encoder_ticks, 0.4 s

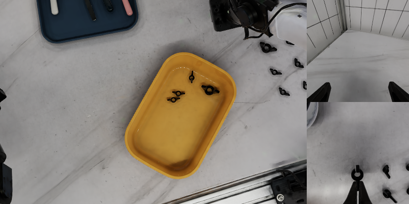R joints 13 109 72 -34 10 16, 407 -231 42, 35 -10 -93, -7 -99 8, 5. L joints -3 91 24 48 -22 -9, 395 349 99, 89 33 -32, 35 -94 3, 91. Camera 156 8 772, 14 -3 -99, -29 -96 -1
2201,3283,2864,1656,2164,2233,5,2016,3083,2321,2589,1797,1946,91

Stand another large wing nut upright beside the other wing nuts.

2193,3301,2852,1666,2167,2238,0,2016,3083,2321,2589,1797,1946,92
